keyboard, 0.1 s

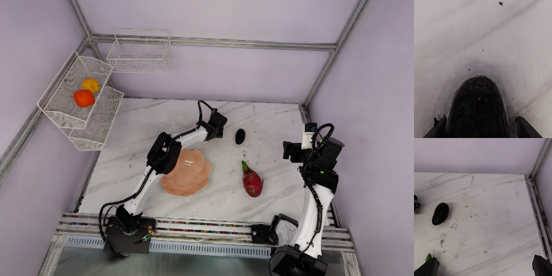R 354 702 450, -2 51 86, 100 0 2, 88. L 39 955 697, 7 78 62, 99 0 -12, 61. Camera 975, 1 83 56, 100 -1 0

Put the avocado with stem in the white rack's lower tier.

L> x10
